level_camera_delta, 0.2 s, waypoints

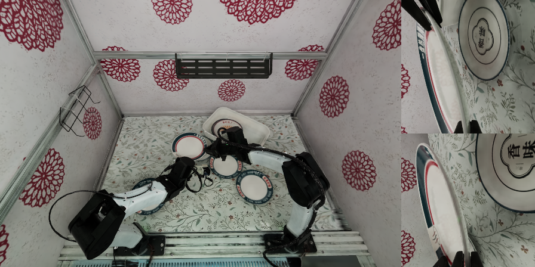R 31 748 515, -81 51 30, 48 86 -17, 4. L -65 751 458, 11 50 86, -8 87 -49, 4. Camera 881, 0 77 64, 100 0 0

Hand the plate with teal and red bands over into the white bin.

R498509501497500501496 L502503498498503501496
